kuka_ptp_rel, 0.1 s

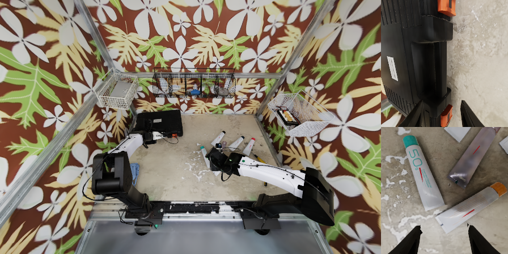R joints 52 84 54 -43 20 47, 229 -99 97, 42 1 -91, 3 -100 0, 59. L joints 4 97 63 -22 7 86, 423 316 107, 56 -7 -83, -83 -12 -55, 49. Camera -45 63 797, 63 0 -78, 0 -100 0

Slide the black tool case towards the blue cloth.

R: GRIP(59.1)
L: PTP_REL {A1 0.04, A2 0.00, A3 -0.10, A4 0.08, A5 0.04, A6 0.10}
L: GRIP(48.1)
